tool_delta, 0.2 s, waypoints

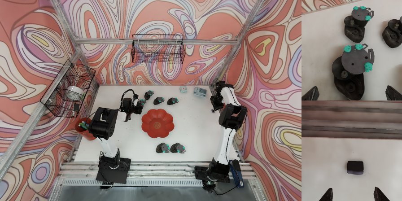R 520 834 578, 16 99 4, 3 3 -100, 50. L -109 829 593, 36 55 75, 91 -1 -42, 86. Camera 895, 0 79 61, 100 0 0

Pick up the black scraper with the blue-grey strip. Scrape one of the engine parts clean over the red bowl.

R497502530495499499499 L490499532503502499499
